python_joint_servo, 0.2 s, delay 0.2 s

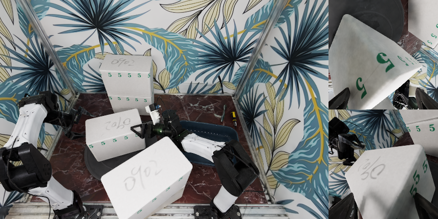R joints 36 96 56 23 -33 29, 332 55 209, 32 91 -26, 68 -41 -61, 94. L joints 18 95 90 -81 43 -40, 324 286 222, 22 -64 -74, 77 -35 53, 94. Camera -109 -55 877, 63 -1 -78, 0 -100 2
right.servo_j([0.634, 1.674, 0.972, 0.398, -0.571, 0.500])
right.gripper.move(0.094)
left.servo_j([0.312, 1.662, 1.563, -1.421, 0.749, -0.707])
left.gripper.move(0.094)

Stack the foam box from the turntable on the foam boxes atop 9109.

right.servo_j([0.613, 1.624, 1.079, 0.396, -0.746, 0.549])
left.servo_j([0.274, 1.620, 1.702, -1.514, 0.925, -0.858])
